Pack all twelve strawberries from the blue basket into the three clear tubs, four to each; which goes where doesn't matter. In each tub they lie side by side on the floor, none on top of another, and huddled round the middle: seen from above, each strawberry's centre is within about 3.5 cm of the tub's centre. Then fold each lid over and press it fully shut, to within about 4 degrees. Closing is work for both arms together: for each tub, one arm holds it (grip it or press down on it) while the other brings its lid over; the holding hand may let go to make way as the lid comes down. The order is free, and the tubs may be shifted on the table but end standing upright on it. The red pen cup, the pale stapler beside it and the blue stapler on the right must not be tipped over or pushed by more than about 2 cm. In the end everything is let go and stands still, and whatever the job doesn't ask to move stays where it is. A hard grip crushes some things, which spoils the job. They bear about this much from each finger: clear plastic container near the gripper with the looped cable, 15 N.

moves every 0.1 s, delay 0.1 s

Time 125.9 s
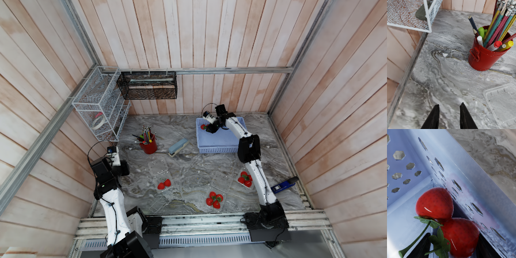C552 R527725431455583533560501580053 L408686343484559579598499521026

R500496503502501500495
R500496503502501500495
R500496502501501500493
R501495501501501499493
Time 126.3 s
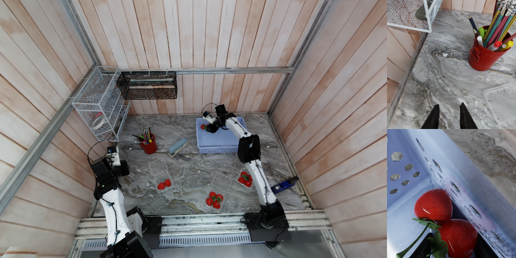C552 R527725431455582534560500580048 L408686343484559579598499521026

R501494501501500499493
R500494501501500500493
R499494501501500500493
R499494501501500500493
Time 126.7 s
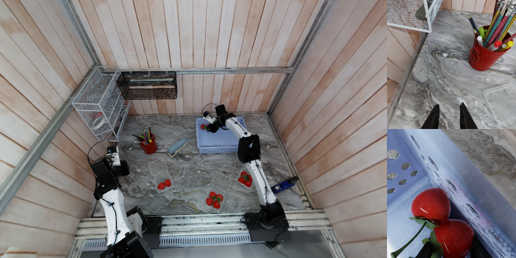C552 R527725431455583534561500580039 L408686343484559579598499521026

R499494501501500500493
R499494501501500500493
R499494500500500500495
R499495500500500500495
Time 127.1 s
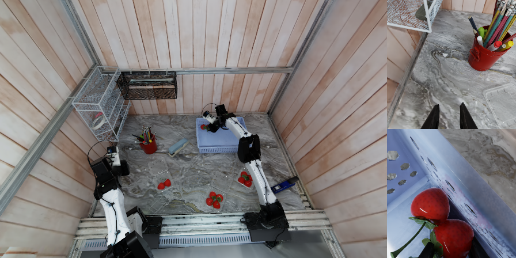C552 R527725431456583535561499579036 L408686343484559579598499521026

R500492499500499500507
R502491496
R505476493
R508459493
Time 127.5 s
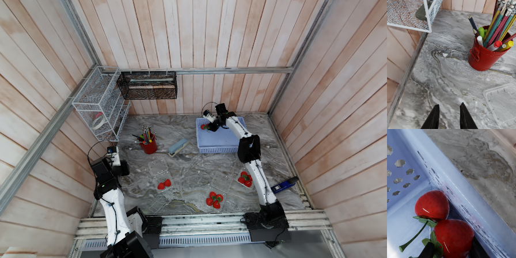C552 R527723432456582535561499579036 L408686343484559579598499521026

R510432490
R512413488
R497417471501498501500
R481431455498497500500
